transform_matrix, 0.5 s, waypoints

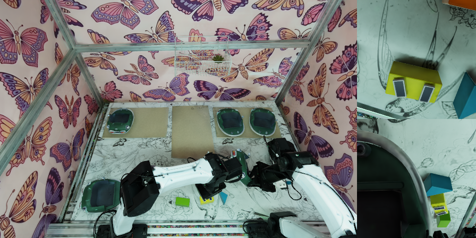R 160 -217 134, 7 44 -89, -99 14 0, 20. L 136 -51 90, 0 -2 -100, 43 -90 2, 24. Camera -116 61 883, 63 1 -77, -1 -100 -2
right matrix: -0.123 -0.990 0.067 0.160 -0.886 0.140 0.442 -0.217 -0.447 -0.005 -0.894 0.134; gripper: 0.020
left matrix: 0.901 0.434 0.000 0.136 0.434 -0.901 -0.022 -0.051 -0.010 0.020 -1.000 0.090; gripper: 0.024

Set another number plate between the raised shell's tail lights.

right matrix: -0.123 -0.990 0.067 0.160 -0.886 0.140 0.441 -0.217 -0.446 -0.005 -0.895 0.134; gripper: 0.000
left matrix: 0.897 0.440 -0.030 0.130 0.441 -0.896 0.055 -0.040 -0.003 -0.062 -0.998 0.082
